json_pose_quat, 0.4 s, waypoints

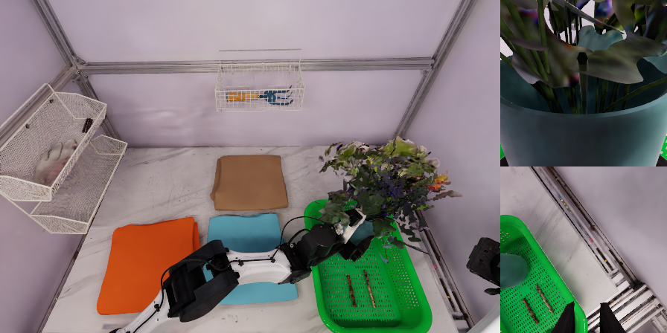R 160 -471 275, 46 -31 -83, -57 -82 -1, 19. L 312 -298 142, 53 -84 -10, -85 -53 0, 80. Camera -51 -23 807, 66 4 -75, 2 -100 -3
{"right": {"position": [0.160, -0.471, 0.275], "rotation": [0.081, 0.914, -0.286, 0.276], "gripper": 0.019}, "left": {"position": [0.312, -0.298, 0.142], "rotation": [0.324, 0.649, -0.361, 0.586], "gripper": 0.080}}

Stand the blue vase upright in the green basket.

{"right": {"position": [0.161, -0.472, 0.276], "rotation": [0.080, 0.914, -0.285, 0.276], "gripper": 0.020}, "left": {"position": [0.313, -0.298, 0.141], "rotation": [0.321, 0.649, -0.357, 0.590], "gripper": 0.044}}
